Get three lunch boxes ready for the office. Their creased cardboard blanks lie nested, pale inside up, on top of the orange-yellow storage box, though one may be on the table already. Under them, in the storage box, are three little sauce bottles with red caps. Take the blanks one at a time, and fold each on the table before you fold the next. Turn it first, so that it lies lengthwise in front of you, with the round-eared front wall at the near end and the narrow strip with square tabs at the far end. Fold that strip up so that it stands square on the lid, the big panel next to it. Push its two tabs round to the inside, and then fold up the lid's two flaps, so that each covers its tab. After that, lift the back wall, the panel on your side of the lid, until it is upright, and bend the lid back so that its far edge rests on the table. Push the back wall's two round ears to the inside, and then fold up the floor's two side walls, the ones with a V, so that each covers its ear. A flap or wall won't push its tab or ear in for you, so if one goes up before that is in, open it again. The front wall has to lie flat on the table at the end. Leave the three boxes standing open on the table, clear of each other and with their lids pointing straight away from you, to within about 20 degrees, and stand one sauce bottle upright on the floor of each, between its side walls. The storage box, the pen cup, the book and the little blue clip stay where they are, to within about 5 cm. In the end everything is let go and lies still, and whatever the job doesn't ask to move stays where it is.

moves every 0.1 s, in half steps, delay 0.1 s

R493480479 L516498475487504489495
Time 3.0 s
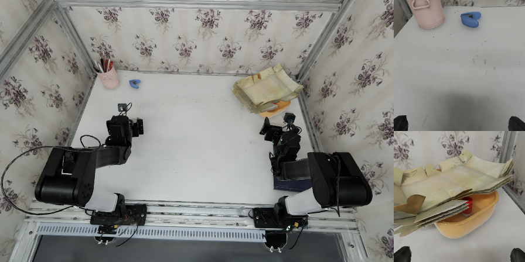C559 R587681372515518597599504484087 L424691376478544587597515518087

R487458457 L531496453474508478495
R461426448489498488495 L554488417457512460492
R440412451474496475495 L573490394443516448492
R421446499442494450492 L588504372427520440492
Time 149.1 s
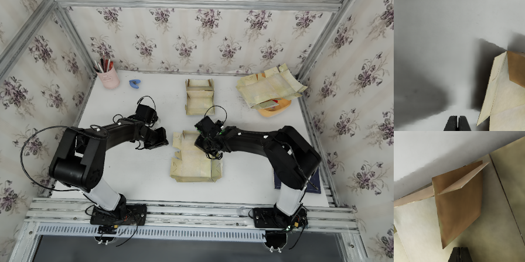C559 R506709353470589534582543461000 L469705354546587519587452511000

R504504500 L522504515506494499500
R504504500 L525500507504494500500
R504504500 L523494503503492501500
R504504500 L521490504503492501500
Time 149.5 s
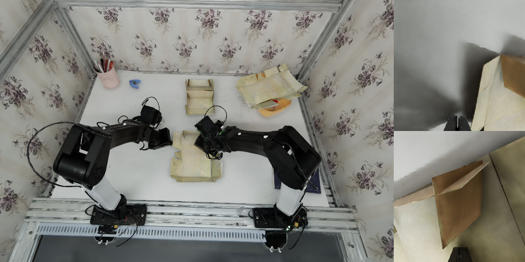C559 R506709353470589534582543461000 L473707354547586520586451509000

R504504500 L517480506503492501500
R504504500 L519470510503492501500
R504504500 L522466510504492500500
R504504500 L521462513504492500500
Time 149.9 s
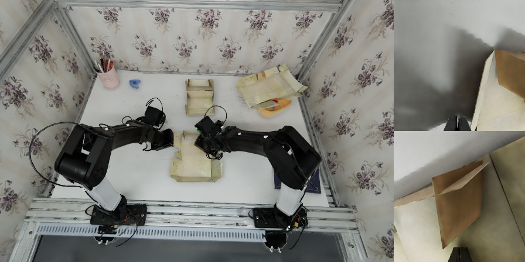C559 R506709353470589534582543461000 L476706353546587519587451510000

R504504500 L519466512504492500500
R504504500 L517472513504492500500
R504504500 L519476512505492501500
R504504500 L520480511505492501500
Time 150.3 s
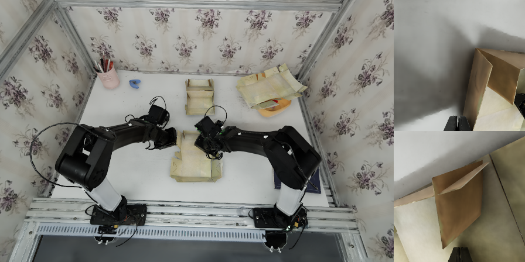C559 R506709353470589534582543461000 L480704353546586519587451510000

R504504500 L514482513505492501500
R504504500 L506482515504492500500
R498478504 L485472518504492500500
R492452509 L469460518504492500500
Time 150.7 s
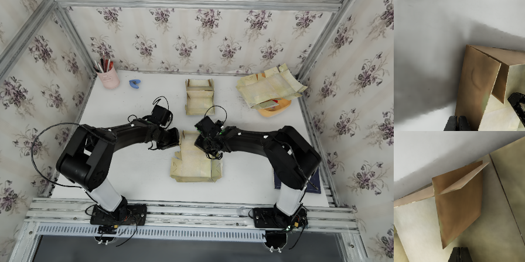C559 R506709353470589534582543461000 L482704353546587519587452511000

R502420508 L465426511505494501529
R513392506 L466394505507496501529
R554392494 L490402494515504519524
R588394489 L504430482518506536508
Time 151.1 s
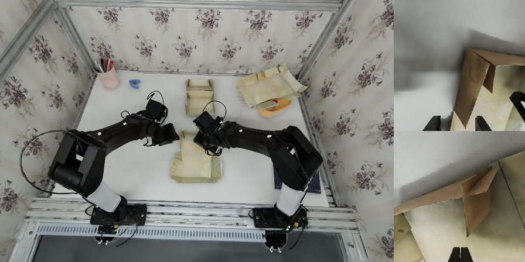C559 R506701354471590534582541460000 L478694354545586523587452511030

R619416490499490503500 L509474472519508554500
R628444482498478504500 L509496472519506563500
R623484481497454506500 L499502487526500566500
R610508483500434512500 L497502499530498568500
